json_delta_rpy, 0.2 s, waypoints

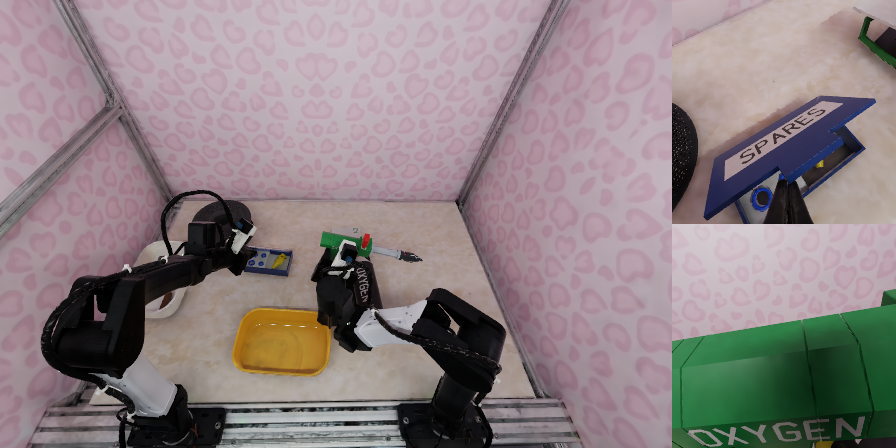R 354 -60 205, 99 -10 -2, -11 -95 -30, 45. L 424 191 100, 59 -52 -61, -66 -75 1, 2. Camera -105 -28 828, 66 -4 -75, -2 -100 3

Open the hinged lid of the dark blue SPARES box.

{"right": {"position": {"x": 0.0, "y": 0.0, "z": 0.2}, "grip": 0.00}, "left": {"position": {"x": 28.3, "y": -3.3, "z": 7.5}, "rotation": {"roll": 3.1, "pitch": 3.6, "yaw": -0.9}, "grip": 0.01}}
